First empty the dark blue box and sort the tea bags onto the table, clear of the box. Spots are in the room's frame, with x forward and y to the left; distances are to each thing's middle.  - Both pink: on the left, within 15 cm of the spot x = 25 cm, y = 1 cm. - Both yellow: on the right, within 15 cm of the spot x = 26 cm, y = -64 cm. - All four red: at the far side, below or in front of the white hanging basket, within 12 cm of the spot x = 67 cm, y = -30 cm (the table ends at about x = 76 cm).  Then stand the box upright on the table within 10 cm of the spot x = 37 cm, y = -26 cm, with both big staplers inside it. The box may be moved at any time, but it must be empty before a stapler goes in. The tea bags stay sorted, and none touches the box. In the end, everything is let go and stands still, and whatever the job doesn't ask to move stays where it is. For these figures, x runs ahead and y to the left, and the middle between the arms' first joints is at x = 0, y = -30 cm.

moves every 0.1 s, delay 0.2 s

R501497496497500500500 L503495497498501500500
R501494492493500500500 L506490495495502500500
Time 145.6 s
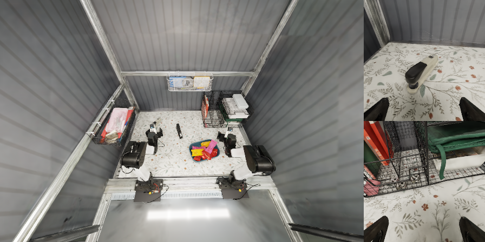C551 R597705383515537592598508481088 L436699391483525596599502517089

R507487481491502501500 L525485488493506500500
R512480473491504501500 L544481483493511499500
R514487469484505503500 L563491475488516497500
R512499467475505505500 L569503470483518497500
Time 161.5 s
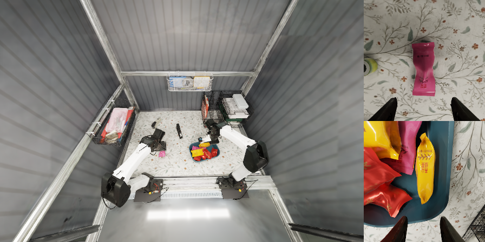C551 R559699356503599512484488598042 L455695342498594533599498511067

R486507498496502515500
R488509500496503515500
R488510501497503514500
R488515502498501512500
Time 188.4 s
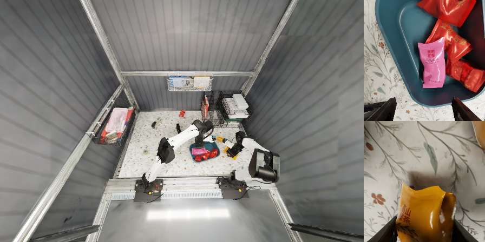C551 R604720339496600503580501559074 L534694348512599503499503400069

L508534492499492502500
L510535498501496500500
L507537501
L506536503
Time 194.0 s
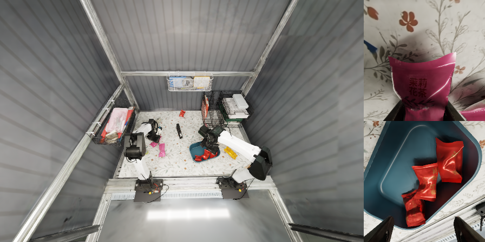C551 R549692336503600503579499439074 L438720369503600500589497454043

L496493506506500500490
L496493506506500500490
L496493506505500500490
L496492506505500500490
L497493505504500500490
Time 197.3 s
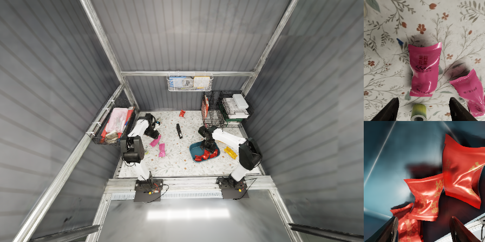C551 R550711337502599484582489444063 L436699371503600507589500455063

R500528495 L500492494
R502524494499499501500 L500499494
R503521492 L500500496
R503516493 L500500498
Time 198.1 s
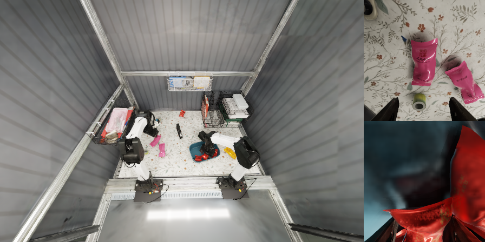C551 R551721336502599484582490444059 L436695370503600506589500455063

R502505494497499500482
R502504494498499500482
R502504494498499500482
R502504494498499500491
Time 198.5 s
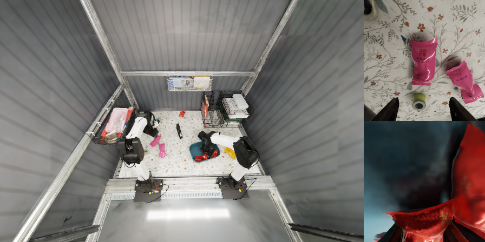C551 R551722336502599484582489444044 L436695370503600506589500455063

R502503495498500500491
R503503495498500500491
R503503495
R504503494
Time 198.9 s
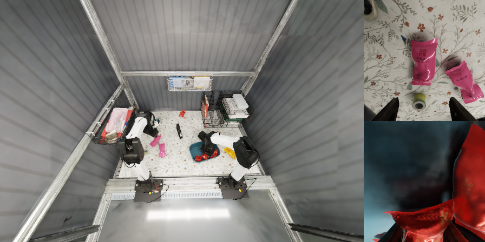C551 R551722336501599484583490445043 L436694370503600506589500455063

R505502493497500498490
R506493491496501498490
R507485490495501497490
R508469490494501496490
R507455493495501496490
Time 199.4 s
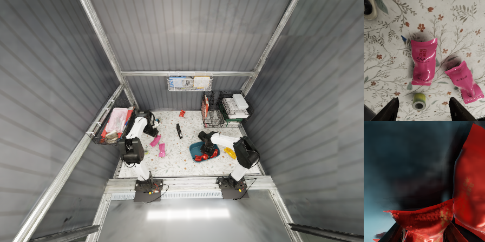C551 R551722335501599483583489445043 L436694370503600506589500455063

R503442500
R501436503500500500490
R502440503501500501490
R503446502
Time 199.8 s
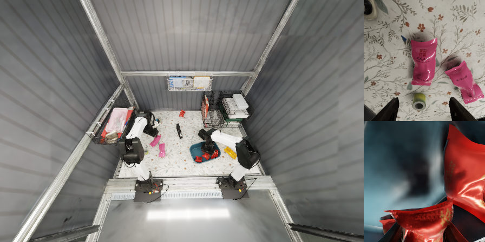C551 R551712334504598479583485446043 L436694370503600506589500455063

R502457502501501501490
R500464504503501501490
R501474503503501501490
R502481502
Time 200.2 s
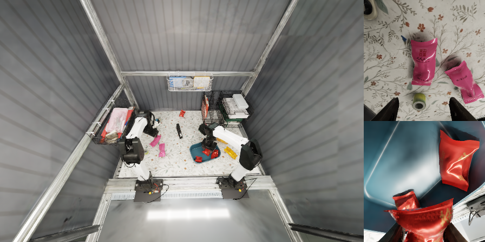C551 R550699336503598480583486447043 L436694370503600506589500455063

R502485502
R501487502503501501490
R501487503503501502490
R501489503503501502490
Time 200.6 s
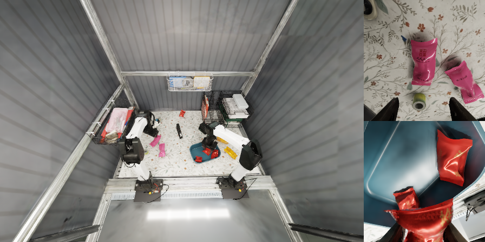C551 R550696336503598479583486447043 L436694370503600506589500455063

R501492502
R501496502
hold
hold
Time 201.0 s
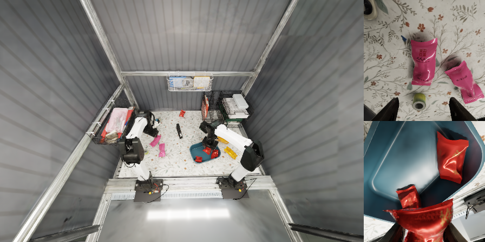C551 R550693337502598482583489446043 L436694370503600506589500455063

hold
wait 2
R497498510502499501490
R494496518504498502490
R488495535507496505490
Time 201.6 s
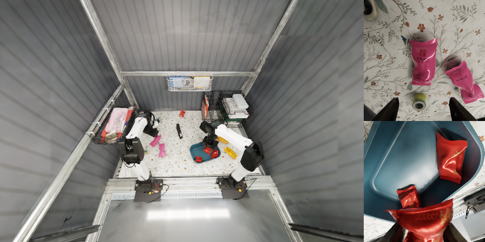C551 R550693337501598482583489446043 L436694370503600506589500455063

R485498545508493506490
R479503562513489507490
R473506573518485509490
R468508584524481510490
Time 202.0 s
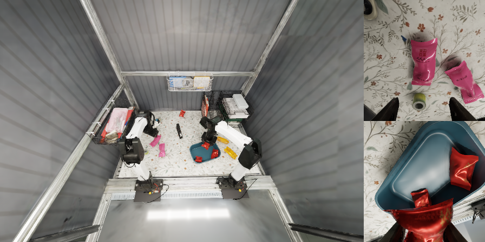C551 R546689350495599491585500448043 L436694370503600506589500455063

R466510591528478510490
R467509596532476508490
R468507599536474506490
R470504601539474504490
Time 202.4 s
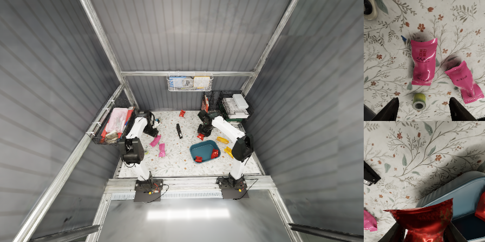C551 R539690370485599508591517463043 L436694370503600506589500455063

R471502602541474502490
R472500602542476499490
R473499602543477497490
R475499599541479496490
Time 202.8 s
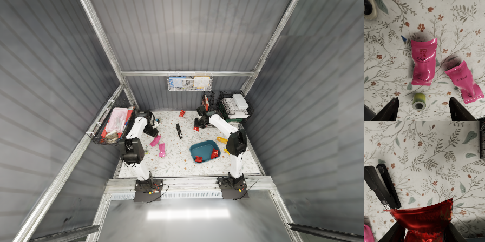C551 R531694400475589537596528497043 L436694370503600506589500455063

R476498595540481494490
R478499589536485494490
R479500583534487493490
R480505573530490494490
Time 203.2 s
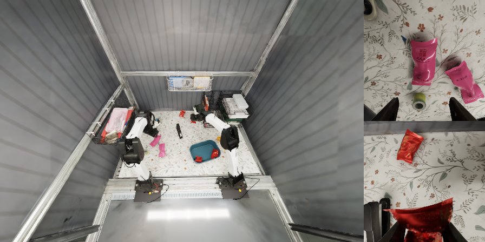C551 R525697426470575559595520524043 L436694370503600506589500455063

R483512565527491495490
R486521552523494496490
R488527543520495497490
R490529531516496498490
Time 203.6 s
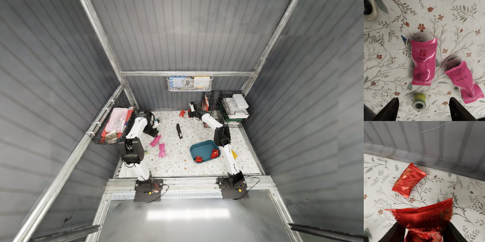C551 R521700443467563570593509535043 L436694370503600506589500455063

R491527525513497499490
R493520520510499500490
R494515518509500501490
R495507515508500502490
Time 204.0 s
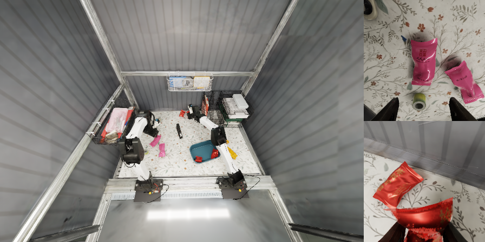C551 R519713450467559573592502540043 L436694370503600506589500455063

R496503512507500502490
R496500510507500502490
R497499509506500502490
R497501509506501502490
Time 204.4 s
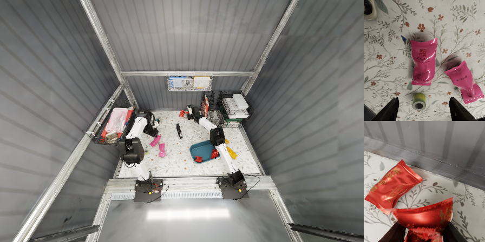C551 R518715451466558574591501540043 L436694370503600506589500455063

R497501508506501502490
R497502508505501502523
R498502506504500501523
R498501503502500501515
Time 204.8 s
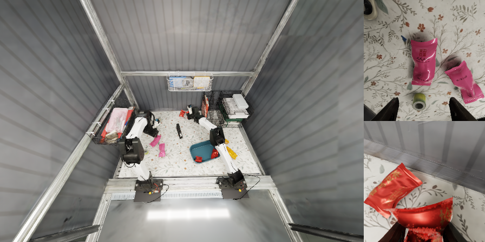C551 R518715452466556576592501540046 L436694370503600506589500455063

R499498502
R501487498
R502479494
R505466485 L510500496500499499500
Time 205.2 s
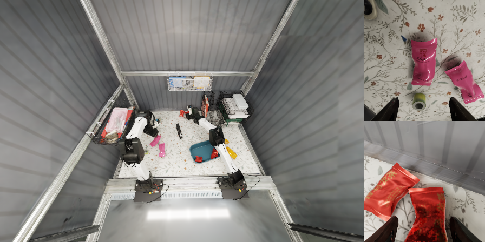C551 R518716453466554577592501540064 L436694370503600506589500455063

R508449478 L520499492
R511428464500499500500 L536499485499499498500
R512414454501499501500 L549498478499499497500
R513428436498498499500 L561498472498497496510
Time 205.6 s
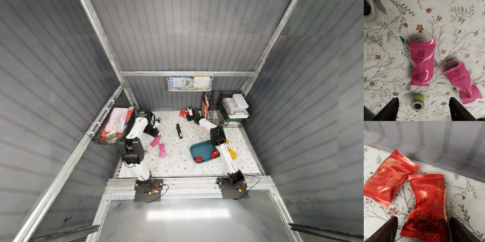C551 R520714447467559574592501540064 L440694369504600506589500454063

R515449424495497498500 L567499469497494495510
R516476415490496496500 L570499467496492495505
R513493410487495494500 L571500465495490495500
R515498408486495493500 L570501464494488496500
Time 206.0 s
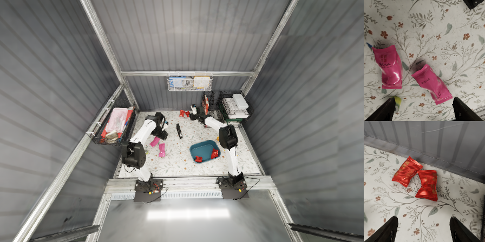C551 R527696427468562572591501541064 L463692361507600505587496452072

R519499406485495493500 L569501464493487497500
R534497412485498493500 L568500464492485497500
R547496418484501493500 L567500467492484498500
R562498430483506492500 L568502468491484500500
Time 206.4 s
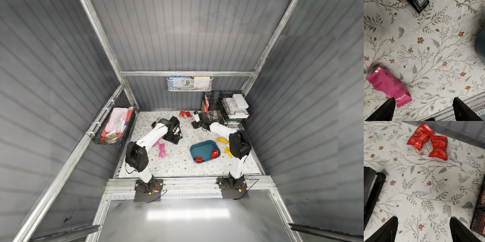C551 R532696400469573561589500545064 L487691349512599502589490455072

R573502437482510492500 L567505468490484502500
R581505445481515493500 L566505467490485503500
R583508446480517493500 L564505467490486504500
R581508447480518495500 L557505470492488504500
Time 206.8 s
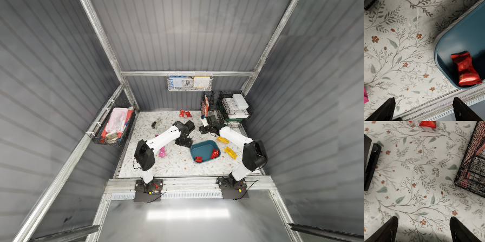C551 R552693384479581555593500536064 L512690340515599497592485464072

R579508446480520496500 L550506472493491505500
R577508446481521498500 L538507478494494505500
R574507446481522499500 L531507484496496504500
R566507449483522501500 L514508490497497504500
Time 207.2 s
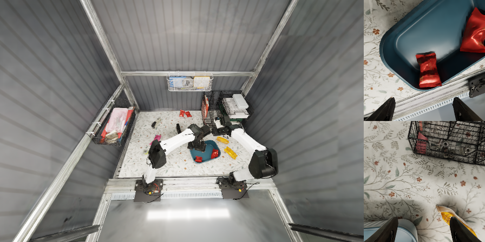C551 R580693375494588547599500512064 L532689332516598494594483470072

R558506452485521502500 L502509493497497505500
R543505459489516502500 L495509495497498505500
R532503466491513502500 L496509497498498505500
R514502473493507502500 L497509498498499504500
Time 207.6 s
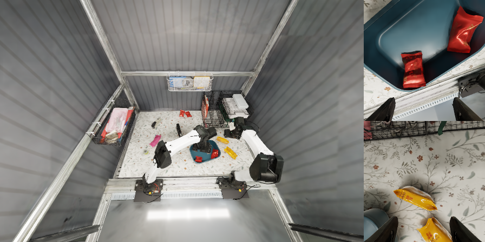C551 R603693367506592538599499485064 L536689330516598493594482471072

R502503478494502502500 L498509498498499504500
R495502481495500502500 L498509498499499504500
R495501483496500502500 L498506499
R495501483496500502500 L499502499
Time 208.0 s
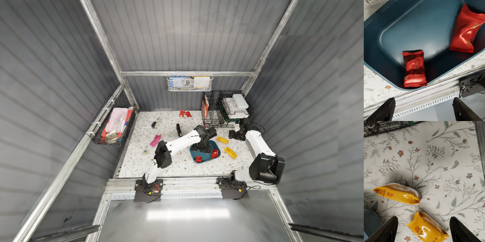C551 R608693364508593535598499479064 L536690329514599491595484473072

R495501483496499502500
R495502485497500502500
R496503489497500502500
R497503493
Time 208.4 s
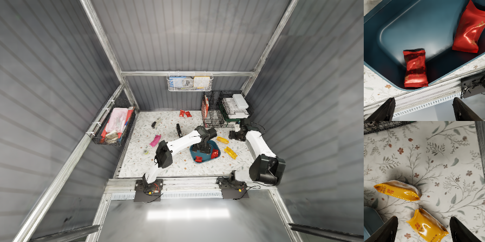C551 R607693362508594534598499479064 L536691329513599491595485473072

R498502498
hold
hold
hold
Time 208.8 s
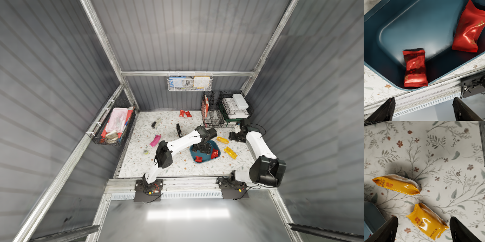C551 R607693360507595532598499479064 L536691329513599491595485473072

hold
hold
L500508502498502500494
L501515503496503500494
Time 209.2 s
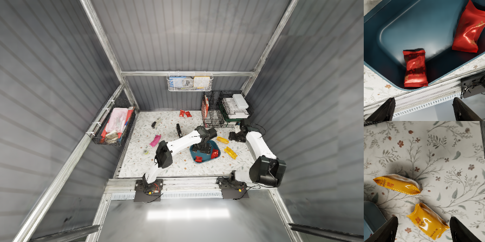C551 R607693360507595532598500479064 L536691329513599491595485473072

L500525503493505503500
L500532502490506505500
L499536501490506506500
L498534498491505506500
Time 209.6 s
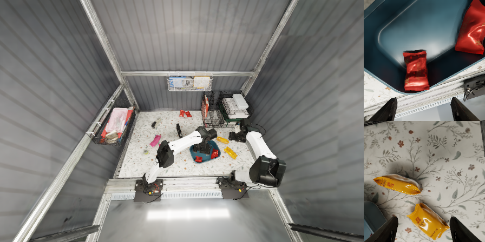C551 R607693360507595532598500479064 L536695329509599488595488471067

L496530493492504506500
L496529490493504506500
L495529489493503507500
L494531489493503507500
